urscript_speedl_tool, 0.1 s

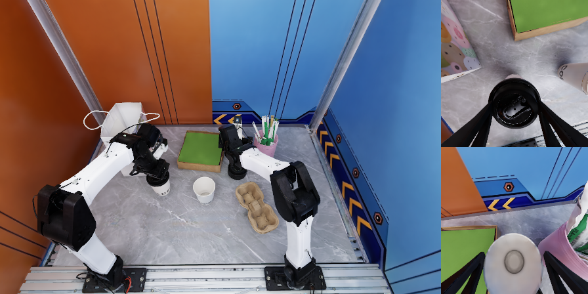R 73 704 654, 13 51 85, 99 0 -16, 93. L -246 707 475, 7 97 23, 94 1 -33, 68. Camera 858, 0 76 65, 100 0 0

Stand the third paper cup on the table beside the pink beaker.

speedl(in_tool([0.003, 0.001, 0.004, 0.00, 0.00, 0.00]), a=5) # right
rq_move(1) # right
speedl(in_tool([0.077, 0.002, -0.214, 0.05, 0.38, -0.06]), a=5) # left
rq_move(86) # left
